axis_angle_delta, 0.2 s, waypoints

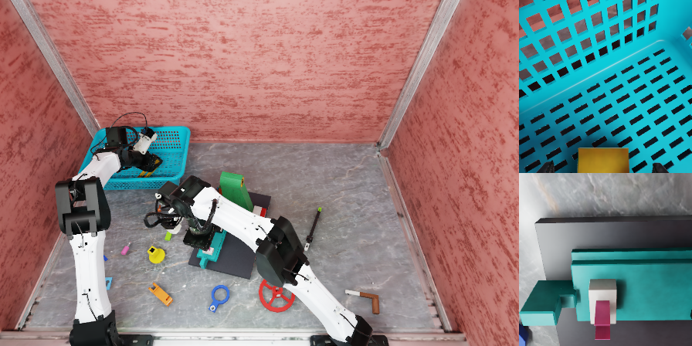R 260 82 89, -1 -4 -100, 97 -25 0, 29. L 629 330 39, 62 -33 -71, -47 -88 0, 54. Camera -123 -66 882, 63 -1 -78, 0 -100 1

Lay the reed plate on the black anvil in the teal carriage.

right position: 0.0 0.0 0.0; gripper: 2.9
left position: 0.9 -0.4 -0.9; rotation: -0.82 -0.57 0.00 0.2; gripper: 5.4
